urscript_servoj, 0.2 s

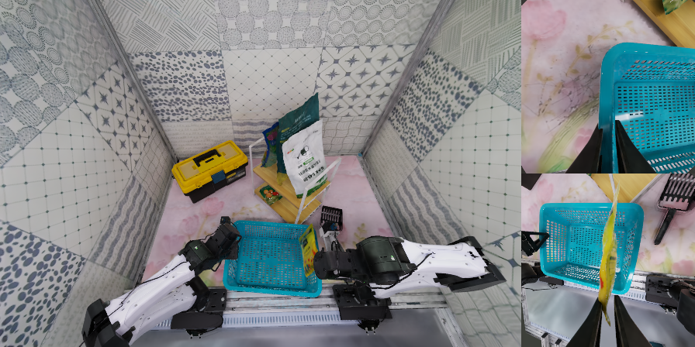R joints 90 62 73 -84 18 86, 57 -111 243, 29 27 -92, 4 -96 -27, 14. L joints -45 46 33 -48 -13 -37, 170 186 106, 46 -17 -87, -11 -98 14, 17. Camera -107 66 894, 63 -1 -78, -3 -100 -1
servoj([1.5624, 1.0742, 1.2681, -1.4731, 0.3152, 1.5035]) # right
rq_move(215) # right
servoj([-0.7828, 0.8059, 0.5741, -0.8416, -0.2299, -0.6447]) # left
rq_move(207) # left

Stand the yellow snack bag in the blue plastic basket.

servoj([1.5665, 1.0755, 1.2604, -1.4845, 0.3068, 1.5144]) # right
rq_move(255) # right
servoj([-0.8841, 0.7898, 0.5528, -0.9280, -0.1766, -0.8359]) # left
rq_move(249) # left
